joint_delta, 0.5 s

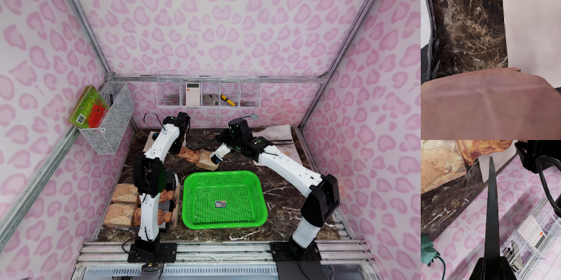R joints 37 101 93 -26 -1 -116, 417 14 266, 66 51 -56, 13 65 75, 15. L joints -14 125 121 -78 -20 -94, 456 249 142, 21 30 -93, 97 -17 16, 53. Camera -119 52 889, 65 0 -76, -1 -100 -1

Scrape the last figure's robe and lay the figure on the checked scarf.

R548616648484499494485 L500500500500500500460
